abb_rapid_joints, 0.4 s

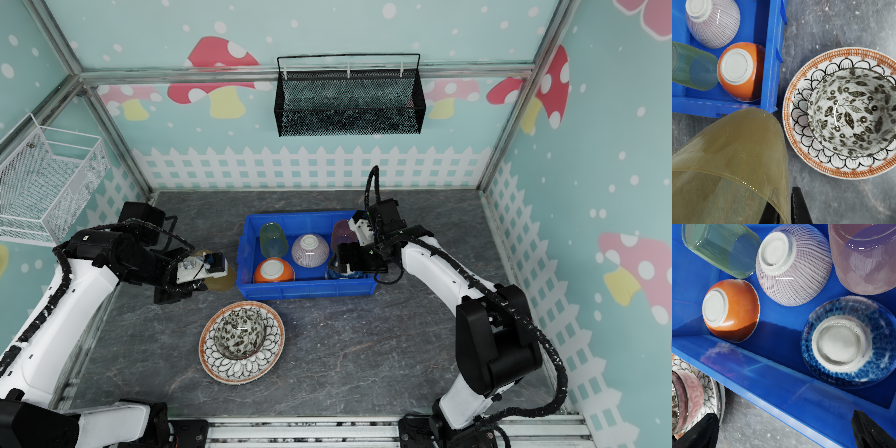R joints 20 95 70 -36 -25 15, 351 -101 144, 27 55 -79, 28 -83 -49, 87. L joints -8 73 74 -72 20 74, 253 215 220, 25 -38 -89, -97 -14 -21, 4. Camera -127 -69 884, 64 0 -77, -1 -100 0
T_ROB_R: MoveAbsJ [19.7,94.5,69.7,-35.7,-25.4,15.0], vmax, fine, tool0;
T_ROB_R: g_MoveTo 87.4;
T_ROB_L: MoveAbsJ [-7.6,73.4,74.3,-72.0,20.4,74.5], vmax, fine, tool0;
T_ROB_L: g_MoveTo 3.8;

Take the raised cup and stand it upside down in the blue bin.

T_ROB_R: MoveAbsJ [16.1,85.2,58.7,-23.1,-40.3,26.9], vmax, fine, tool0;
T_ROB_R: g_MoveTo 87.8;
T_ROB_L: MoveAbsJ [-10.2,66.2,65.2,-52.6,40.0,63.7], vmax, fine, tool0;
T_ROB_L: g_MoveTo 0.0;
